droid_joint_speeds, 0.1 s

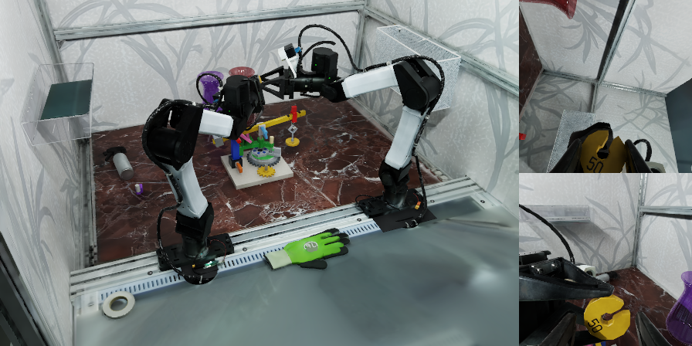R joints 28 84 54 31 -43 0, 330 -3 311, 34 94 0, 94 -34 0, 51. L joints -44 76 44 36 -11 -103, 330 20 308, 82 -56 6, 9 23 97, 38. Camera -805 397 861, 76 -26 -60, -32 -95 0

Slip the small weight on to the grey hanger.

[-0.03, -0.10, -0.10, 0.01, -0.01, 0.00, 0.45, -0.01, -0.02, -0.04, 0.03, -0.01, 0.10, 1.00]
